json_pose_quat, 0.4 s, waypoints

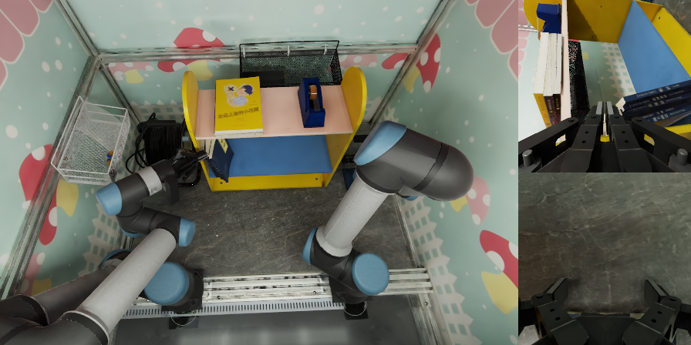R 511 -433 17, 30 0 -96, 1 -100 0, 85. L 352 200 359, 62 -73 -27, -22 17 -96, 4. Camera -103 46 1075, 48 -3 -88, -4 -100 1
{"right": {"position": [0.511, -0.433, 0.017], "rotation": [0.001, -0.989, -0.004, -0.150], "gripper": 0.085}, "left": {"position": [0.352, 0.200, 0.359], "rotation": [0.190, -0.296, 0.741, -0.572], "gripper": 0.004}}

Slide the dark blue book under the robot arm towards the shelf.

{"right": {"position": [0.501, -0.434, 0.015], "rotation": [0.002, -0.989, -0.004, -0.149]}}
